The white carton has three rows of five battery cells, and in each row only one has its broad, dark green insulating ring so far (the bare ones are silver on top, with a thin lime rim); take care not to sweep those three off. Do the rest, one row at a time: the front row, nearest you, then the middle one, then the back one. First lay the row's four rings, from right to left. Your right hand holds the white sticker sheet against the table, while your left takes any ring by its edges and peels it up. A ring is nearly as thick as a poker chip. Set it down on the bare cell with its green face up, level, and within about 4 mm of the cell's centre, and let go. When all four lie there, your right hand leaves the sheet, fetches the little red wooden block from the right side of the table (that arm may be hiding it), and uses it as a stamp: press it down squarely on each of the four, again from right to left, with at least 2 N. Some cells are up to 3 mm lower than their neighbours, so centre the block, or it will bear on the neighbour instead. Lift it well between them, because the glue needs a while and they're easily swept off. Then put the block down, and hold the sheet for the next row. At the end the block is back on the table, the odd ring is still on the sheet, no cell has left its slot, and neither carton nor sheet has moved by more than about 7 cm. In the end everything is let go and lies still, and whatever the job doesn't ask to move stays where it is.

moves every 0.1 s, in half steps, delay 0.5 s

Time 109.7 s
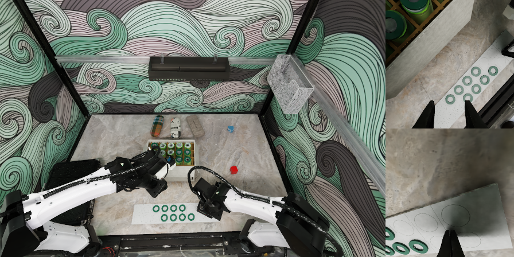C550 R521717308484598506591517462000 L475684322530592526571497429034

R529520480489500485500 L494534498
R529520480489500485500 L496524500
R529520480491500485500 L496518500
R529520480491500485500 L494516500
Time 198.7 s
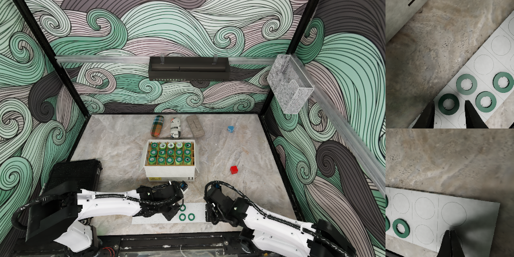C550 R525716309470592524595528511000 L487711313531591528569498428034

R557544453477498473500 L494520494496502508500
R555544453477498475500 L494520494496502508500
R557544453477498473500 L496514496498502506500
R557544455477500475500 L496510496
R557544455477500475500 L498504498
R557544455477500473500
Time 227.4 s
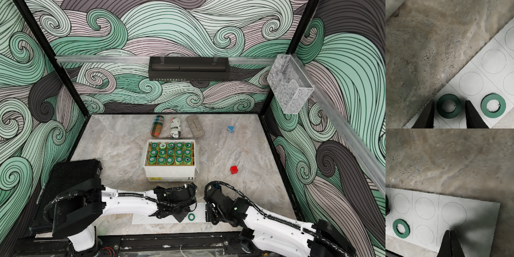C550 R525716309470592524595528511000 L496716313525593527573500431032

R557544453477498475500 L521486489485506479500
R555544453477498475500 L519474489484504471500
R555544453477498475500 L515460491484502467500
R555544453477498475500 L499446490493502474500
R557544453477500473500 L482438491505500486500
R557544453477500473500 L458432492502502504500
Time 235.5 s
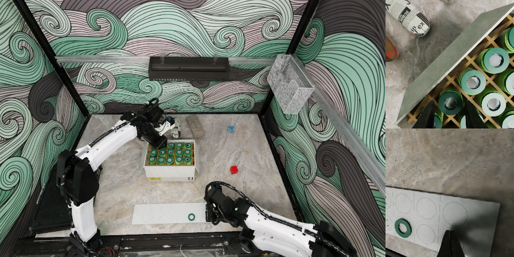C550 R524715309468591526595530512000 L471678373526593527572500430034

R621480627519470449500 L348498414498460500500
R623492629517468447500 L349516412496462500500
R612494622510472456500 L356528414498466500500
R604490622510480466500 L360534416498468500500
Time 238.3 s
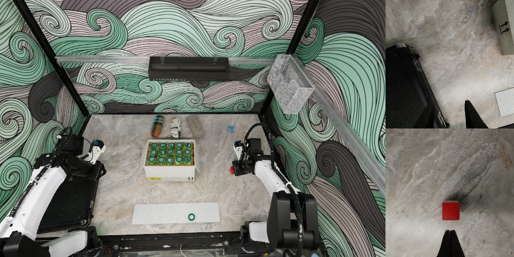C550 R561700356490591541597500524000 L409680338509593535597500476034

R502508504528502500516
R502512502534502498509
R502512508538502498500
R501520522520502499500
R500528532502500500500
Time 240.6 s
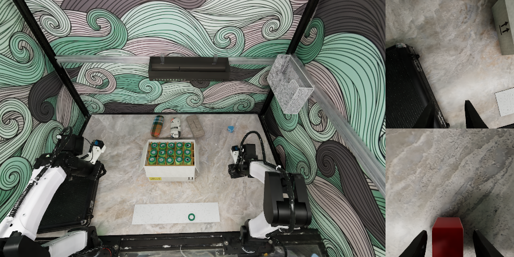C550 R561715360490591541597500524055 L409680338509593535597500476034

R502502498498500500465
R502502498498500500465
R502500498500500500481
R502500498500500500492
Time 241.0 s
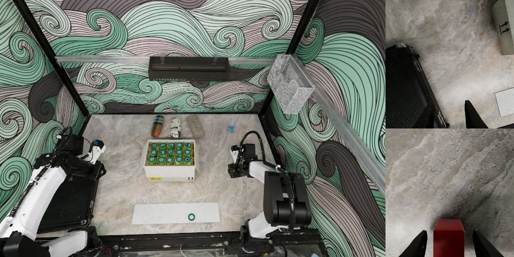C550 R561715360490591541597499524055 L409680338509593535597500476034

R500500498500500500492
R502500498500500500492
hold
hold
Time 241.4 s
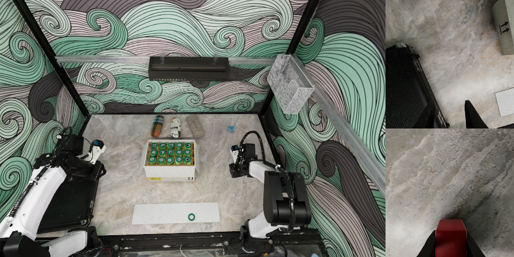C550 R561715361490591541597500524029 L409680338509593535597500476034

R500490498502500500490
R498480498506500500490
R498462498514500499490
R500448498520500499490
R497434488510506501490
R489432479498512502490
R459416486490516503490
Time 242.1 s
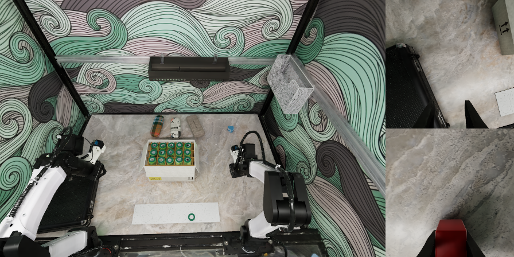C550 R561715361490591541597499524029 L409680338509593535597500476034

R430398498488520505490
R408392505490520503490
R404400503488522501490
R401406507490520501490
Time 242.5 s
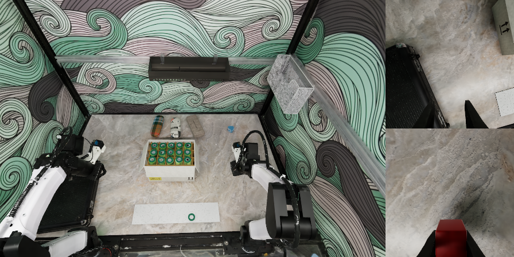C550 R561706361491587549597497523029 L409680338509593535597500476034

R401412517492518500490
R388412534500516502490
R375408547508512506490
R371434547508508506490
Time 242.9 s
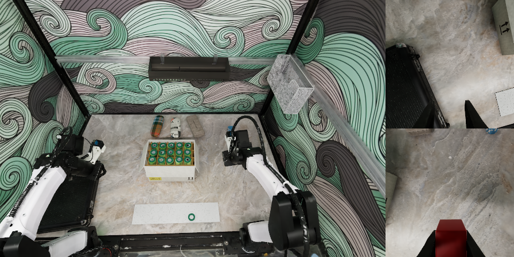C550 R547687365490586550598500520029 L409680338509593535597500476034

R373460545506504504490
R401498525498500498490
R421520510492498496490
R469540488485500489490
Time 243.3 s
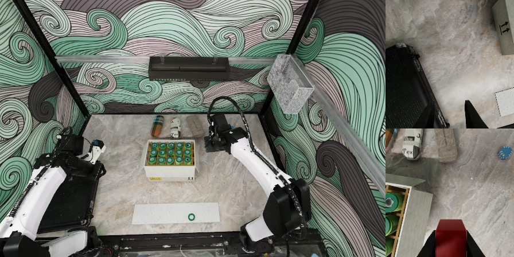C550 R525670371488585552598503519029 L409680338509593535597500476034

R499546478481502487490
R517548477481504487490
R517548479483502487490
R513540485486502491490
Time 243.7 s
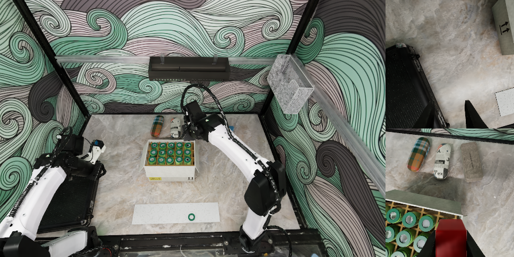C550 R502663378483582554597506522029 L409680338509593535597500476034

R511534489490502491490
R509528490492502494490
R506524492494502496490
R506522492494502496490
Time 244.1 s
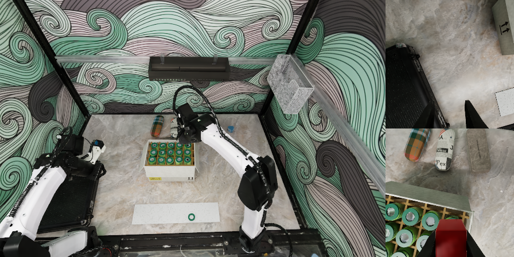C550 R500668376486587548597503523029 L409680338509593535597500476034

R506522494494502496490
R504516496
R504512498
R504508498
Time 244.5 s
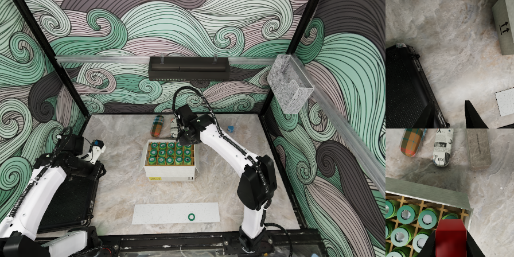C550 R501670375488588546597502522029 L409680338509593535597500476034

R502504498
hold
hold
R500504500
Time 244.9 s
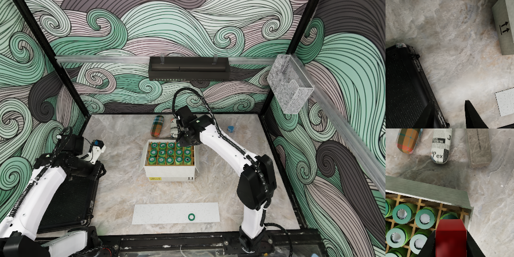C550 R501672374489589544598501522029 L409680338509593535597500476034

R500510502498500498490
R500516504496500496490
R498514504
R498510504
R498504504500500498490
R498506504
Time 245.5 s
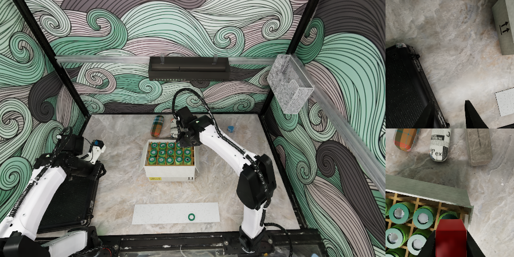C550 R502673374490590543598501522029 L409680338509593535597500476034

R498510504498500498490
R498516504
R498520504496500496490
R498524500494500496490
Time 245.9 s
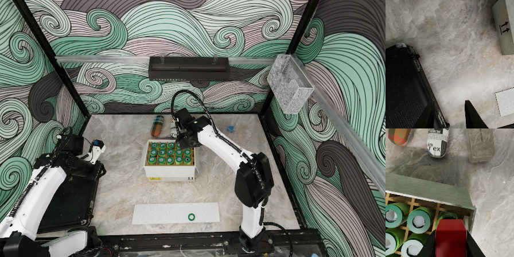C550 R502676374492591541598499522029 L409680338509593535597500476034

R500530498492500494490
R500500500500500500490
hold
hold
hold
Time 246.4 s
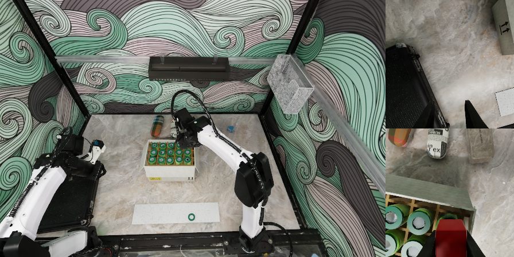C550 R501676374492591541598499521029 L409680338509593535597500476034

R507526486490500493490
R513548473481498489490
R513548473481498489490
R513546473481498489490
R509494484496500500490
R502442496513500511490
R486434505515500511490
R467424512517498511490
R432424528523500513490
R404434541529502516490
R433482522514504507490
R470518504500504498490
R505532488488504493490
R519534479485502489490
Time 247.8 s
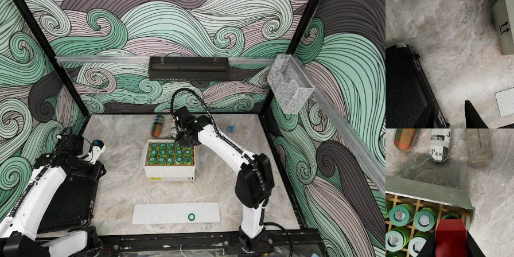C550 R499671375489589545598501521029 L409680338509593535597500476034

R515526483488500491490
R511518489492500496490
R504508494
hold
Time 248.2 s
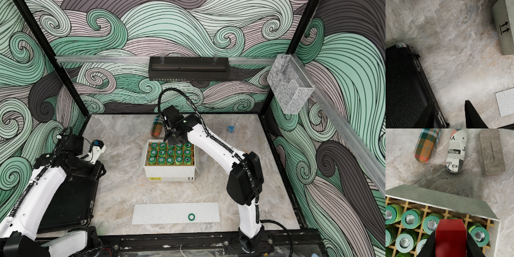C550 R489671376487587548597502523029 L409680338509593535597500476034

hold
hold
R500496502
R500496500
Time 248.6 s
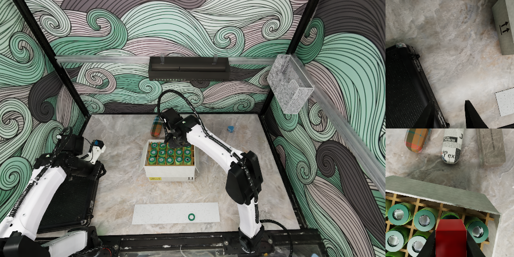C550 R491674374491590543598499522029 L409680338509593535597500476034

R500496502
R500496502
R500496500
R500496500
R500496500
R500496502
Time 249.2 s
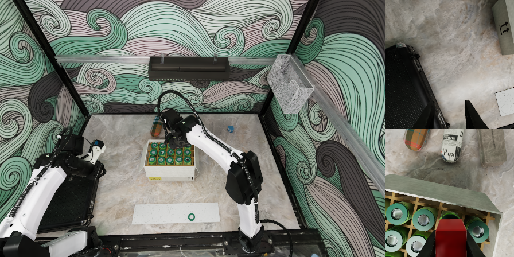C550 R491675373491590543597499522029 L409680338509593535597500476034

R500496502
R498496502
R498496500
R498496500
R500496500
R498496500
R500496500
R500496500
R500496500
R500496500
R500496500
R500498500
R500500500498500500490
R500506500
R498510502496500498490
R498514502
R498520502496500496490
R498524502494500494490
R498528502494500494490
R500534500492500494490
R502538498490500491490
R502544496488500491490
R504548494487500489490
R505552490485500489490
R507552488485500487490
R509554486483500487490
R509558484481500487490
R511562483481498485490
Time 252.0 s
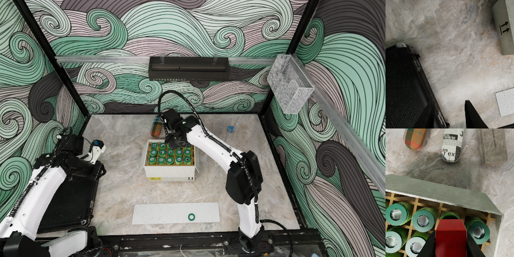C550 R491676374491590542598499522029 L409680338509593535597500476034

R511566479479498485490
R513572477477498483490
R515576475475498483490
R517580473473498481490
R518584469471498480490
R500500500500500500490
hold
R500504498
R500504498
R509530484488500493490
R516554471479498487490
R515552473479498487490
R515552473479498487490
R511498483494500498490
R506446494510500509490
R488436503511500511490
R467432514511500511490
R432452530515502511490
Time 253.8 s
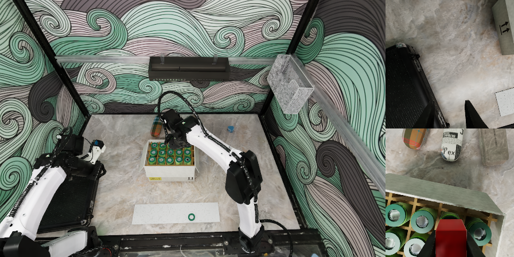C550 R491676373491590542598499522029 L409680338509593535597500476034

R410480537518504509490
R435538517502502496490
R470568498489502487490
R505576486481502481490
R519574479477502479490
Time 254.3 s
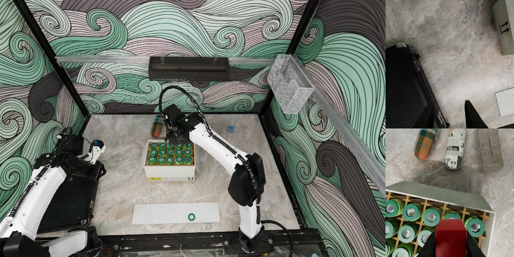C550 R489666375485586548597505522029 L409680338509593535597500476034

R517566481479500481490
R513560487483500485490
R506552492487500487490
R504544494489500489490
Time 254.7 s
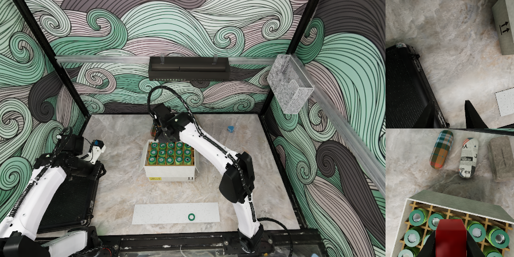C550 R479666376483585550597506523029 L409680338509593535597500476034

R502538496490500491490
R502538498490500491490
R502532498492500494490
R502520498494500496490
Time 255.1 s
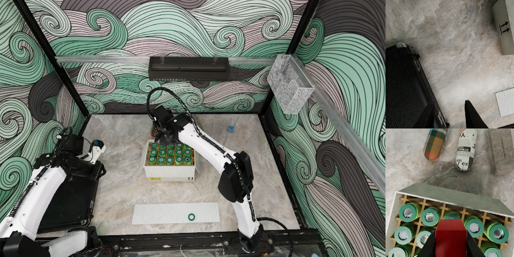C550 R481670374487588546597503523029 L409680338509593535597500476034

R500504500
hold
R500496502
R498494504
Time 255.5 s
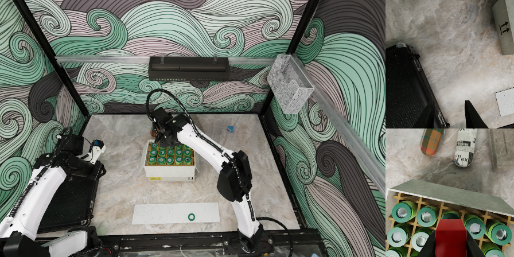C550 R481673373489590543597501523029 L409680338509593535597500476034

R498494504
R498494504
R498496502
hold
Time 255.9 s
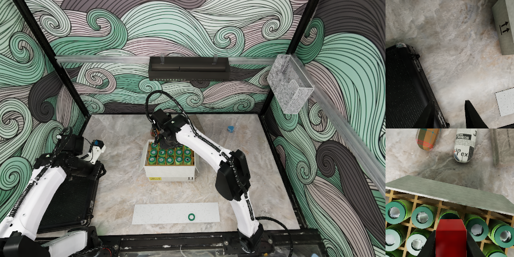C550 R482675373491591541597500523029 L409680338509593535597500476034

hold
hold
R500504502
R500508502
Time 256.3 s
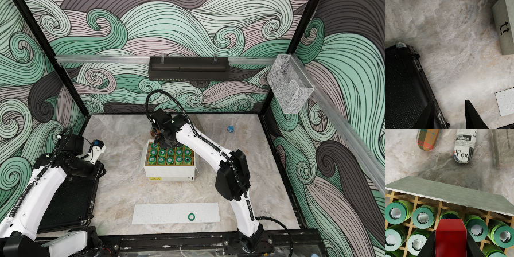C550 R481675373491591541597500523029 L409680338509593535597500476034

R498512502498500498490
R498518502
R498522502
R500520502498500496490
R500520500
R498524500496500496490
R500530498494500494490
R502534496492500494490
R506540492490500491490
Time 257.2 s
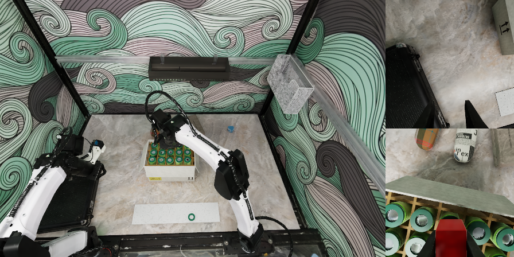C550 R481677373491591540597499522029 L409680338509593535597500476034

R509544488489500489490
R511548487487500489490
R511554485487500487490
R500500500500500500490
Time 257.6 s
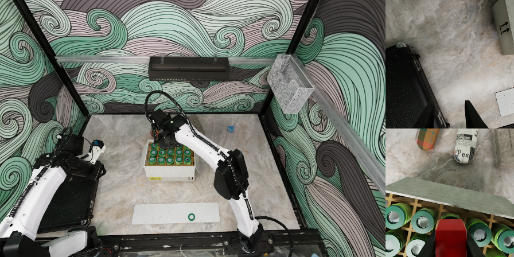C550 R481677374491591541597500522029 L409680338509593535597500476034

hold
hold
hold
R507526488490500493490
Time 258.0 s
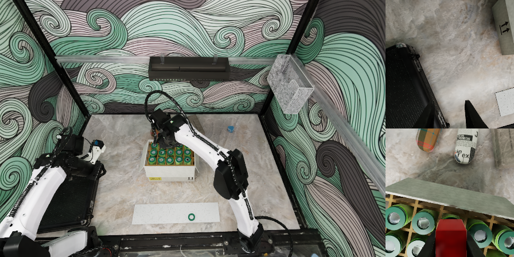C550 R480677374491591541597500522029 L409680338509593535597500476034

R515552477481498487490
R515552477483498487490
R515550477483498487490
R511496487496500498490
R506444494511500511490
R488434503513500513490
R469426512517500515490
R434428527523502517490
R412452537525504513490
R437512513510502499490
R477554489493502486490
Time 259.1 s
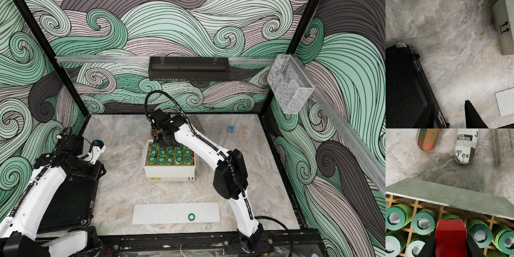C550 R480676374491591541597500522029 L409680338509593535597500476034

R518568471481502479490
R528560467479500479490
R523544475485500485490
R515536483489500489490
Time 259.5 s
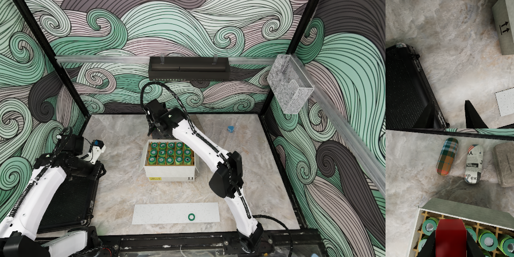C550 R470664380481583552597509522029 L409680338509593535597500476034

R511526489492500492490
R506518492496500494490
R506516494
R504514494
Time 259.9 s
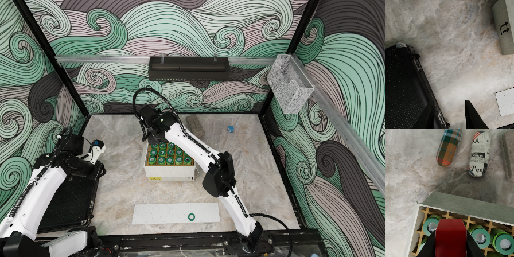C550 R469671376486588546597503522029 L409680338509593535597500476034

R504512496
R502506498
R502504498
hold
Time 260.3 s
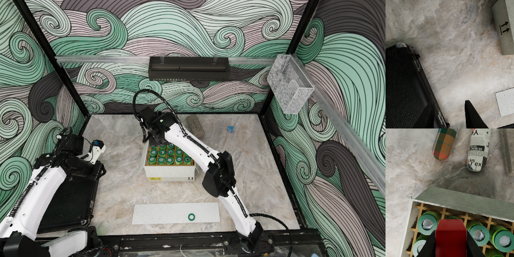C550 R470673375489589544597502522029 L409680338509593535597500476034

hold
hold
hold
hold
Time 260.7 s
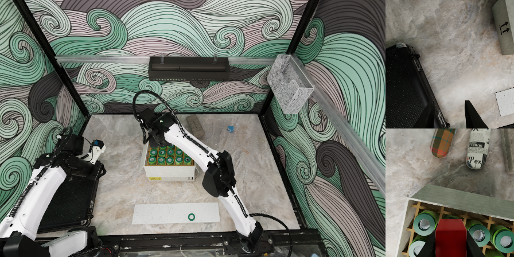C550 R471675375490590543598500522029 L409680338509593535597500476034

R500502502
R500506502
R498510502498500500490
R496508504
R494508506500500500490
R492512504
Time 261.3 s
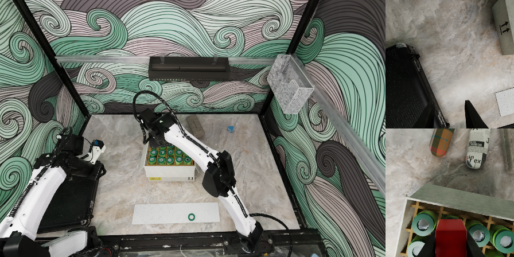C550 R471675375491590542598500522029 L409680338509593535597500476034

R492518506498500500490
R494522506
R496526502496500498490
R496532498494498496490
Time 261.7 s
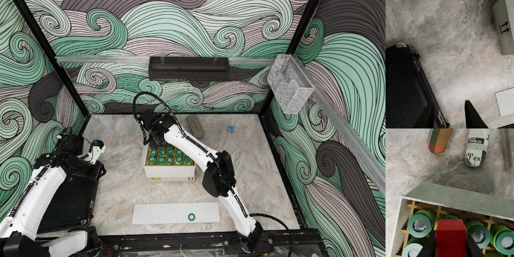C550 R471677374492591542598499522029 L409680338509593535597500476034

R498536496492498494490
R500542494490498491490
R500546492488498491490
R500500500500500500490
hold
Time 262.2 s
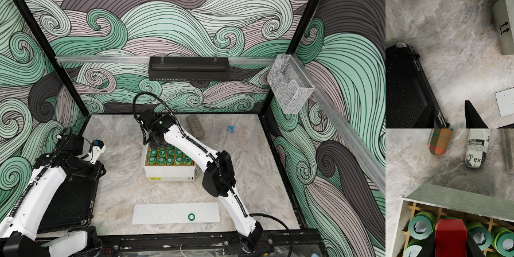C550 R471677375492590542598499522029 L409680338509593535597500476034

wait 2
R507530488490500493490
R513556477481498487490
R513556479483498487490
R513554479483498487490
R509498486496498498490
R504444494507500510490
R504434494509500511490
R506424492511500513490
R506426494511500513490
R504432496509500513490
R504446496507500510490
R502458496506500508490
R502460496506500506490
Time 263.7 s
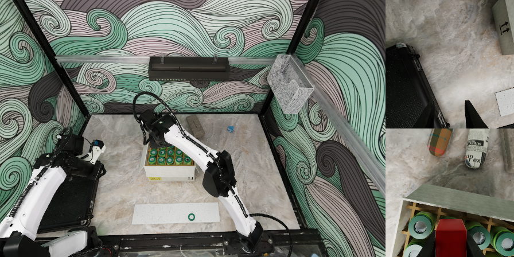C550 R471676375491590543598499522029 L409680338509593535597500476034

R502460496506500506490
R502460498506500506490
R500464500506500506490
R498474500506500506490
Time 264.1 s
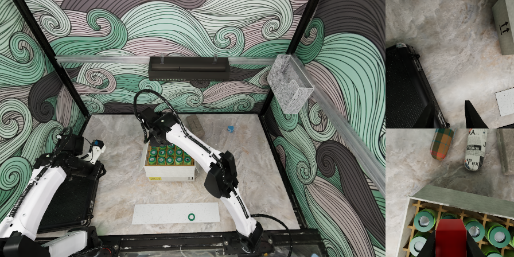C550 R472673374489589544598501522029 L409680338509593535597500476034

R498488500
hold
R498512504
R498516504
R498516504
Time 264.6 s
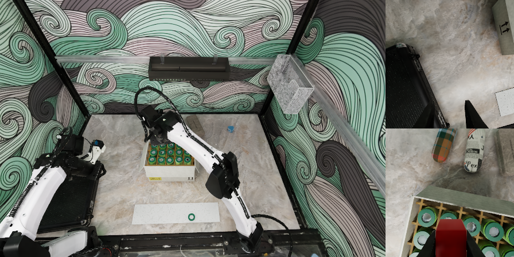C550 R472668374487588546598503522029 L409680338509593535597500476034

R498514502
R498510502
R498506502
R500508502
